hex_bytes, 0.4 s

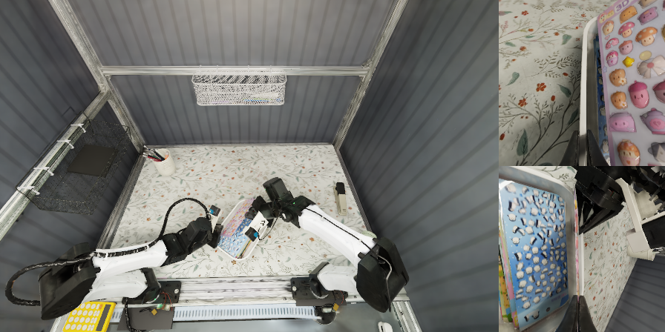R -6 721 350, -71 69 16, -59 -71 39, 3. L -121 809 340, 46 64 62, 85 -10 -52, 6. Camera 876, 0 77 64, 100 0 0

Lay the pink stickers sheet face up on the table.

7F68147FE7FF7F47F7FFF80980E8007ED81180AFFF
